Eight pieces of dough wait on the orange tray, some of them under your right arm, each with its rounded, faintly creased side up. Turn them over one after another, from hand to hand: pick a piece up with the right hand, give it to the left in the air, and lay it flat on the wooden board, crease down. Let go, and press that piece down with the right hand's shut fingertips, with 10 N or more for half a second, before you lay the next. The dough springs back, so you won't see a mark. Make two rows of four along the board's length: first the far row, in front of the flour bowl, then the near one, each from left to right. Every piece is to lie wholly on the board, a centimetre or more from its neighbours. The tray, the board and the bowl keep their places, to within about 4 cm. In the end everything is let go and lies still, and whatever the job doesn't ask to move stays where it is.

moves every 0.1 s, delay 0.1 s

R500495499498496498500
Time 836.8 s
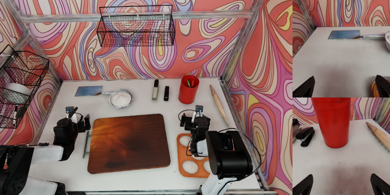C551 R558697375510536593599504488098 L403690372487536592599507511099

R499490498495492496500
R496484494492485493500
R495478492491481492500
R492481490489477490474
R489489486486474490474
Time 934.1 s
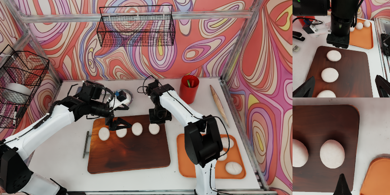C551 R509689356497600502600503506000 L476656347583555507517487402098

R486517512504502501500 L499487499502501495500
R493517512504502501500 L499492501502500496500
R497518509503502500500 L499492502502500497500
R499518507503502500500 L498493502503500497500
R499513506 L498493502503500498500
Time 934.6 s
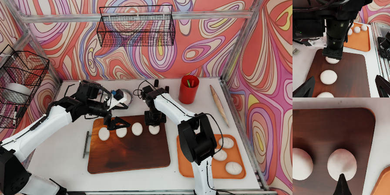C551 R504696358496600504600503505000 L476654347585552506516486402098

R498511506 L498494501
R498509507 L499497500
R498511507
R498510507
R498512507
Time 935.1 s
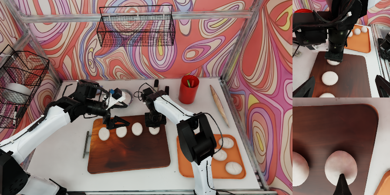C551 R505699358497600503600503504000 L476652347586550508516488402098

R498515507
R498517506
R498517506
R498517507
R498517507
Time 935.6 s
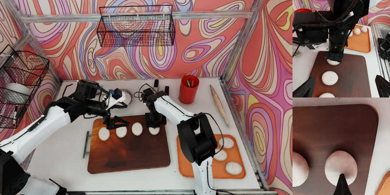C551 R505699358496600505600504504000 L476652347586550508516488402098

R498517507
R498517506
R498517507
R498517507
R498517507
R498517507
R498517507
R498517507
R498517507
R498517507
R498517507
R498517507
R498501507
R498485507
R507477504502495500500
R516472501503490501500
R530475494503483501540
R539473491505478502540
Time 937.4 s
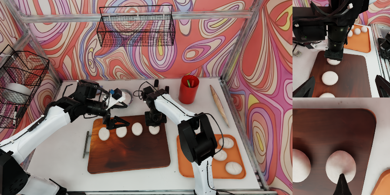C551 R506696358496600505600503509008 L475652347586550508516489402098

R543476488506473504540
R541480489506470504532
R538486490506468505524
R536488492507467505509
R535490491507467505500
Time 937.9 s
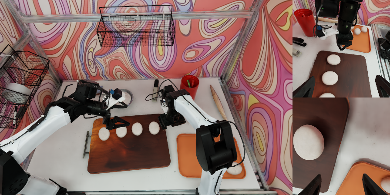C551 R525692353494600504593505536071 L475652347586550508516489402098

R534490492508467506500
R534491493509466506500
R535492493509466506500
R534493492509466506500
R534494492509465506500
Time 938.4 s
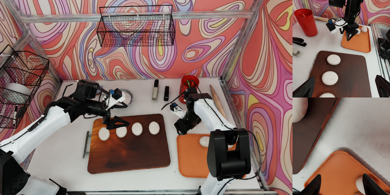C551 R543692349487599504576507565071 L475652347586550508516489402098

R533496490509465505500
R533497489508465505500
R532498487508465505500
R532499487507465505500
R519499489505473505500
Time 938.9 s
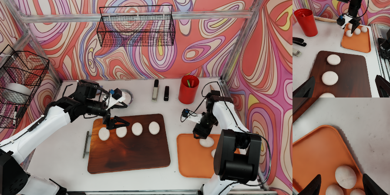C551 R560693347482598505549505587071 L475652347586550508516489402098

R515502489504475505500
R513505490503477505500
R514506489502478506500
R510505491501484505500
R506505492501486505500
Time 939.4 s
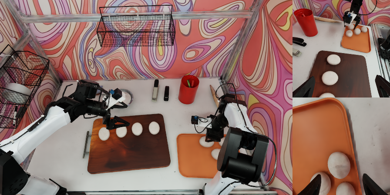C551 R570695344479598504525502597071 L475652347586550508516488402098

R503505494501489505500
R503506495501491505500
R503506495500493504500
R502506495500493504500
R502505496501494504500
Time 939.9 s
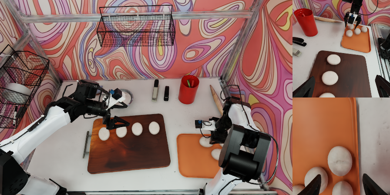C551 R574697343478597502514501599071 L475652347586550508516488402098

R503506496501494504500
R503506496501495504500
R500504497501496504500
R497503498501497503500
R496501499501498503500
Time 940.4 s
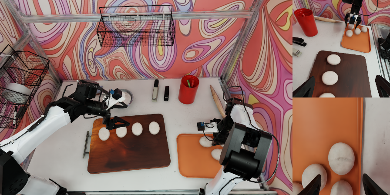C551 R576699342477597501508501600071 L475652347586550508516488402098

R496501499501499503500
R497500499500500503500
R496500498500500503500
R496500499500500503500
R497500498
